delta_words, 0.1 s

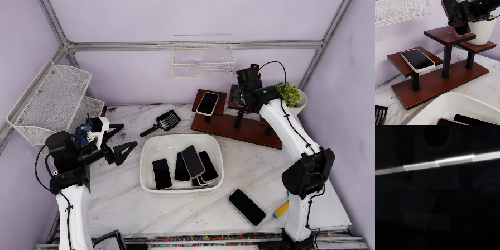R 249 585 646, 23 59 77, 97 -3 -26, 75. L -200 539 400, 78 7 62, 62 -3 -79, 89. Camera 878, 0 77 64, 100 0 0

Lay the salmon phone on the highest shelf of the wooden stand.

R right 1 down 6 away 1 tipaway 0 close 5 L right 0 tipaway 0 open 1
